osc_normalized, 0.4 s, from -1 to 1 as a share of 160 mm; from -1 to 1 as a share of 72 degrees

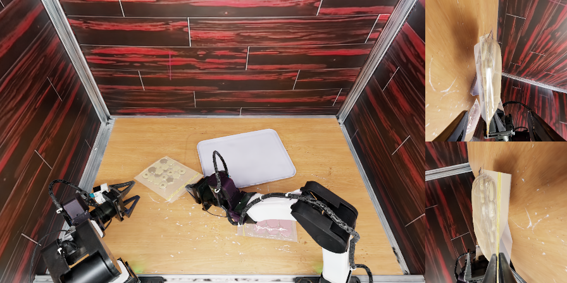R 297 134 112, 48 77 -42, -41 -23 -88, 1. L 278 322 122, 76 -61 -20, 28 4 96, 65. Camera -126 52 899, 63 0 -78, 0 -100 0

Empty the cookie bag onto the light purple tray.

[0.000, -0.001, -0.007, 0.002, 0.000, 0.003, 1.00, 0.001, 0.002, -0.001, 0.000, 0.000, 0.000, -0.43]
